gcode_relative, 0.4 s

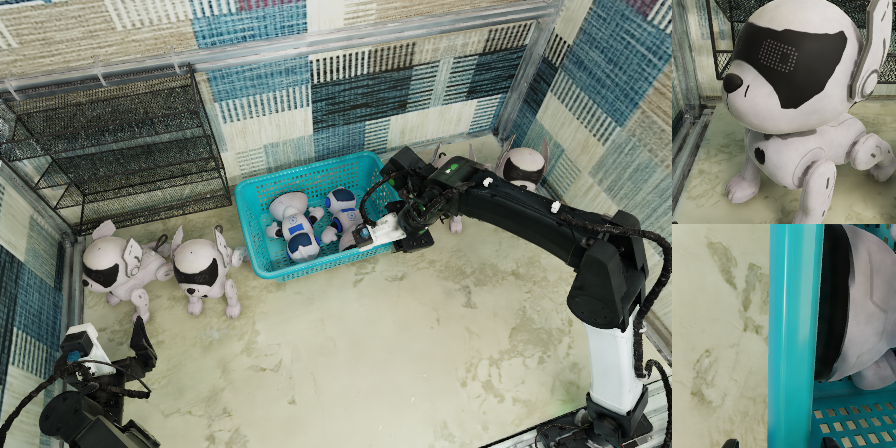R 428 -77 103, 21 21 -95, 97 2 22, 34. L 406 469 118, 99 -7 -10, -7 -100 2, 91. Camera 35 182 823, 54 -19 -82, -32 -95 1

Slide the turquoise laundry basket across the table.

T1 G91 G1 X0.6 Y0.0 Z0.4 A0.2 B0.0 C0.1 S11.8
T2 G91 G1 X0.0 Y0.0 Z0.0 A0.0 B0.0 C0.0 S92.2
